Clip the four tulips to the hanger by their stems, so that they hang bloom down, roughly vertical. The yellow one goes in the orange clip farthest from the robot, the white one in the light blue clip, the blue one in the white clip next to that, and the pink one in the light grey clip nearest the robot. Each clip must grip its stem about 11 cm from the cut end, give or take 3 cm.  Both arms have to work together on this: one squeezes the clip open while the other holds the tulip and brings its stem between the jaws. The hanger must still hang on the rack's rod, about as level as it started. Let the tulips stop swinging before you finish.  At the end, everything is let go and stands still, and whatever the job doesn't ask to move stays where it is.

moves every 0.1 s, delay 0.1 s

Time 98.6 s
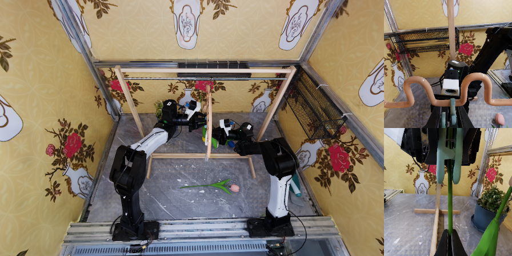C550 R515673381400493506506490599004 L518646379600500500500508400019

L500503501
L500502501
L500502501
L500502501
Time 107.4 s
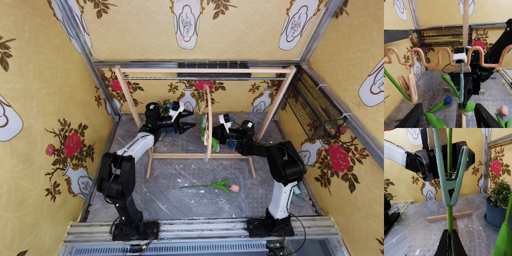C550 R513666377400494506505512599004 L499647381599501516516507402065

hold
hold
hold
hold
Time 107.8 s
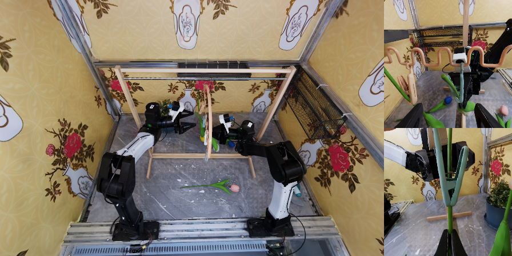C550 R513666377400494506505512599004 L499647381599501516516507402065

hold
hold
hold
hold
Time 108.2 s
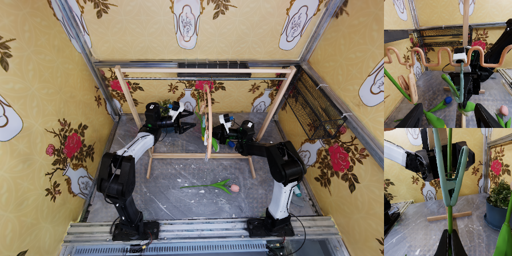C550 R513666377400494506505512599004 L499647381599501516516507402065

hold
hold
hold
hold
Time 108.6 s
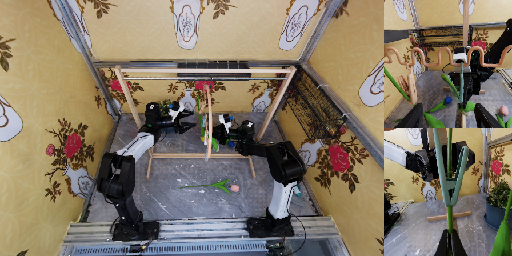C550 R513666377400494506505512599004 L499647381599501516516507402065

hold
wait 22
R500500500500500500527
R500500500500500500527
R500500500500500500519
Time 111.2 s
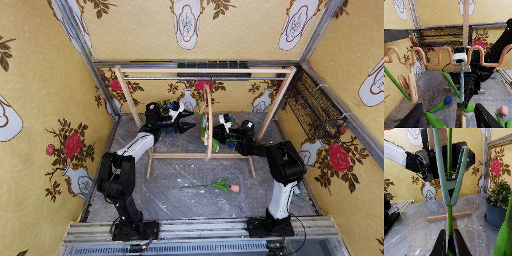C550 R513666377400494506505512599029 L500647382599501516516506402065

hold
hold
hold
hold
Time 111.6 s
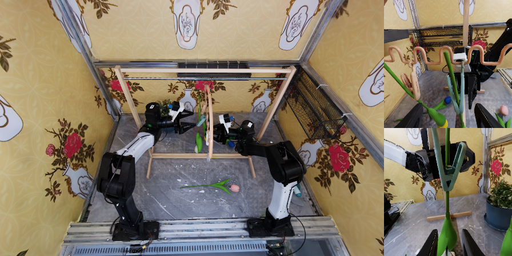C550 R513666377400494506505512599030 L500647382599501516516506402065

hold
hold
hold
hold
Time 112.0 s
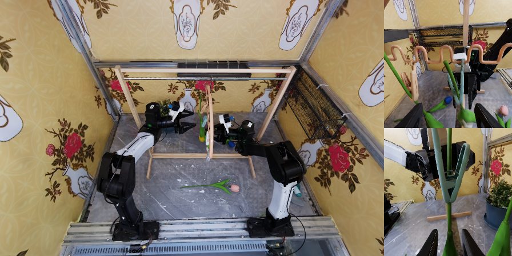C550 R513666377400494506505512599030 L500647382599501516516506402065

hold
hold
hold
hold
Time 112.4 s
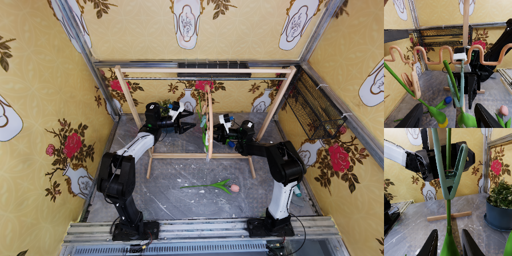C550 R513666377400494506505512599030 L500647382599501516516506402065

hold
hold
hold
hold
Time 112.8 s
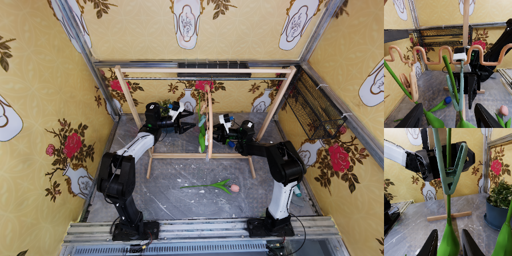C550 R513666377400494506505512599030 L500647382599501516516506402065

hold
hold
hold
hold
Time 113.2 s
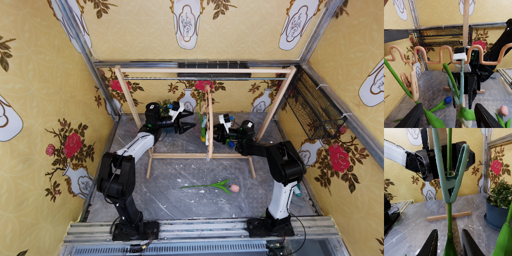C550 R513666377400494506505512599030 L500647382599501516516506402065

hold
hold
hold
hold
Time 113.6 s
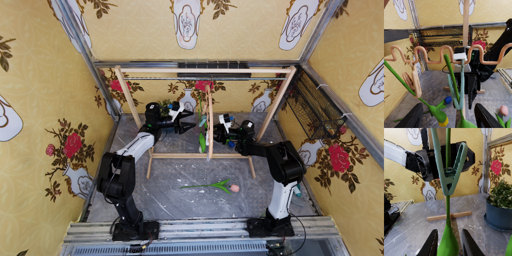C550 R513666377400494506505512599030 L500647382599501516516506402065

hold
hold
hold
hold
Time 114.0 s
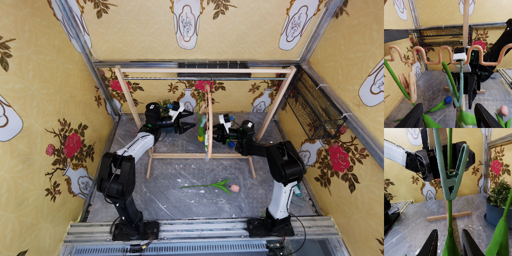C550 R513666377400494506505512599030 L500647382599501516516506402065

hold
hold
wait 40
R511500498 L501500485499502499500
R521501496499501500500 L502499469498503499500
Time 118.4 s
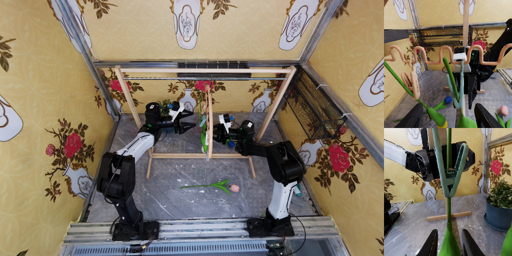C550 R514666377400494506505512599030 L500647382599501516516506402065

R530502493 L503499456497505499500
R521502482496501499500 L501492448498506499500
R507497470495501499500 L502487445500507498500
R497494463495501498500 L501491446499507498500
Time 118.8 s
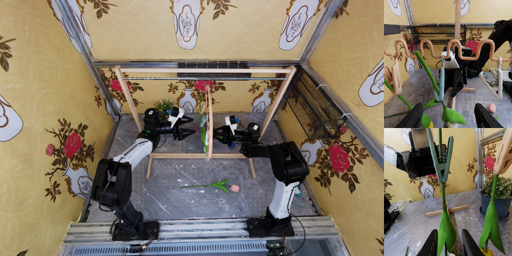C550 R522670376401495510509517598030 L499648371599501513513502401065

R492499461494501497500 L501496447498506498500
R490508461492502496500 L500498448498506499500
R490517462490503495500 L500498448498506499500
R488522468489502492500 L499497448498507498500
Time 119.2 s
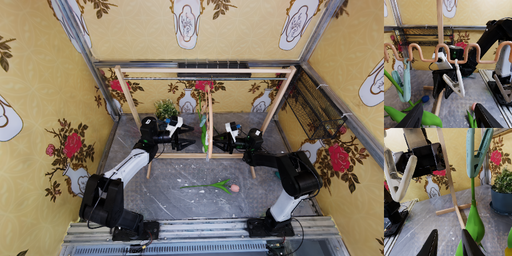C550 R520669364401498511510523597030 L499647356600500508508500400065

R485524474489501490500 L499500448496507498500
R484525478489500488500 L499502449496507499500
R485532482488498483500 L500500464498505499500
R486536485488496479500 L500499479499503499500
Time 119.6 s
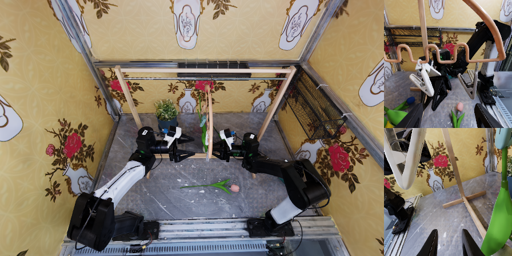C550 R515675355401508510512532594030 L499646341600499502502498400065

R491535489491494475500 L500503491
R495532490495493474500 L500506494
R503536487497491473500 L500505494
R508542483497490472500 L500504494
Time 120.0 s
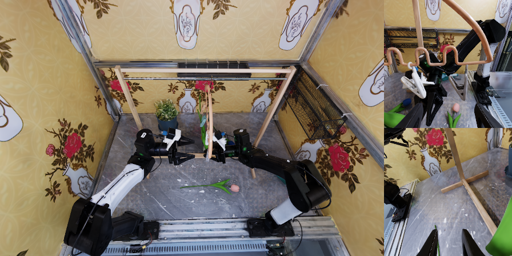C550 R512682355405530506516534593030 L499646339600498500500497400065

R512547482499489471500 L500502495
R513547481501487472500 L500499496
R514544482505486473500 L500497497
R513542483507486475500 L500498498
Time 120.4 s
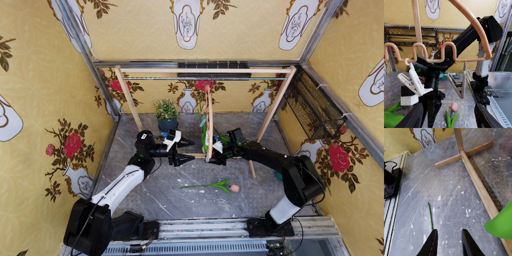C550 R514694353416554499517528594030 L499647338600498500500496400065

R511539481509485476500
R509536480510485477500
R507530474510485478500
R506524472510487479500
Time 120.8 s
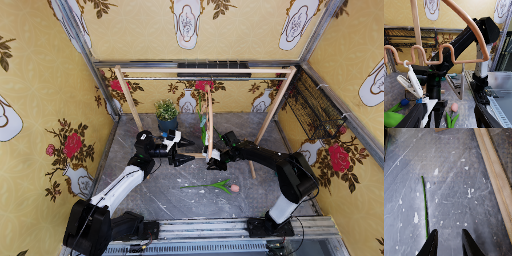C550 R517707347434575495508514599030 L499646338600498500500497400065

R506518474507490483500
R508513474505493486500
R509506477504495490500
R508502478504495492500
